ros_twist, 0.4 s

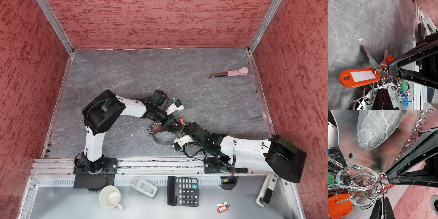R 184 -132 45, 69 33 -65, 44 52 73, 4. L 194 -89 35, -30 -79 -53, -70 -19 68, 1. Camera -189 -20 968, 46 0 -89, -1 -100 -1

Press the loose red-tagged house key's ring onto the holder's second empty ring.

right_twist: {linear: {x: -0.001, y: 0.001, z: -0.004}, angular: {x: -0.01, y: 0.01, z: 0.01}}
right_gripper: {position: 0.016}
left_twist: {linear: {x: 0.001, y: 0.000, z: 0.000}, angular: {x: 0.00, y: 0.00, z: 0.00}}
left_gripper: {position: 0.000}
